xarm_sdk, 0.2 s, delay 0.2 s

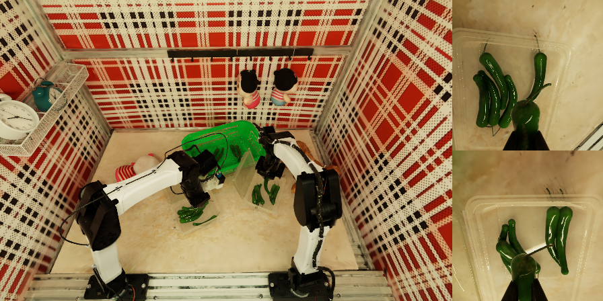R 368 -233 111, 6 0 -100, -43 -90 -2, 14. L 247 34 128, -4 -10 -99, -83 -55 9, 14. Camera -122 -65 877, 64 0 -77, -1 -100 -1
right.set_servo_cartesian([368.2, -233.1, 111.3, -178.6, -2.8, -25.7])
right.set_gripper_position(121)
left.set_servo_cartesian([246.7, 34.2, 127.6, 174.8, -3.8, -56.2])
left.set_gripper_position(127)

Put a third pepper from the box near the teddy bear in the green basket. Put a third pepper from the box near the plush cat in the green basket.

right.set_servo_cartesian([361.4, -238.5, 126.5, -180.4, -3.7, -24.1])
right.set_gripper_position(93)
left.set_gripper_position(102)
